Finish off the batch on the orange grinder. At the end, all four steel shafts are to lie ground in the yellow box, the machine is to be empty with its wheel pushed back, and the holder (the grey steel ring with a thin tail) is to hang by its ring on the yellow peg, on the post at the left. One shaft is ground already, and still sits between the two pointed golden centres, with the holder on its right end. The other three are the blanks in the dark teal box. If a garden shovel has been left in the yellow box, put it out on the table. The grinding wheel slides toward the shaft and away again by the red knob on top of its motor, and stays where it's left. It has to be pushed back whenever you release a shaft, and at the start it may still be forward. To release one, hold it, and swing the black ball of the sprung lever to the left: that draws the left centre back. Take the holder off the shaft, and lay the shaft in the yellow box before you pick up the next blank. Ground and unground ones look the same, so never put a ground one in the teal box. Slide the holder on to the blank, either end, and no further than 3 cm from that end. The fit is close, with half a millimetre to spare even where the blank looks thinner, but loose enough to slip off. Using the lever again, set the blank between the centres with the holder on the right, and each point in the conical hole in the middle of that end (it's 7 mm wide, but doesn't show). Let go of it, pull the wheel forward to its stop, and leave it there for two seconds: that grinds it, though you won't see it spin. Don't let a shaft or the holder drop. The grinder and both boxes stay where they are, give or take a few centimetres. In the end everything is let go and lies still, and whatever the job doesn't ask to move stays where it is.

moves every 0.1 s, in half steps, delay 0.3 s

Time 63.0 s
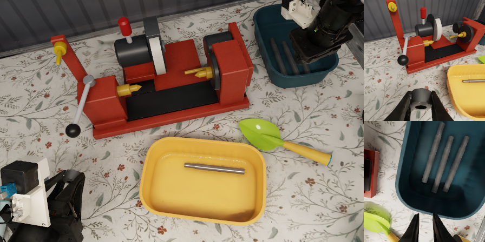C561 R560630357494598521593498536021 L447608284514538592599501485028

R540506545497526504506
R529508539498524502506
R526510542498522502500
R527512538498522502500
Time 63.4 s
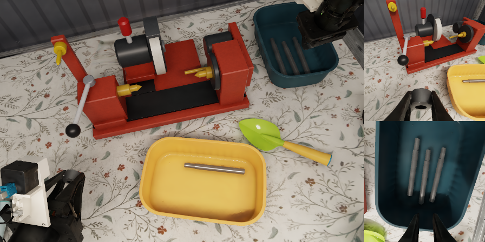C561 R566630367496598522597499524024 L447608284514538592599501485028

R530508531498520502500
R528504522498518500500
R525504519498514500505
R521506517498514500505
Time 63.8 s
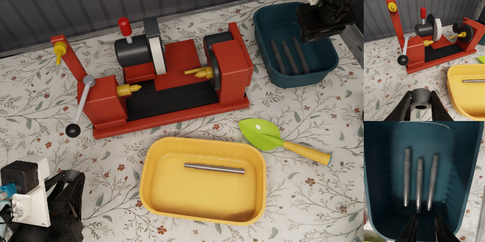C561 R568632374496598521599501516027 L447608284514538592599501485028

R519510518500512500500
R519512516498514498500
R521510519500514498500
R521506519500512498500
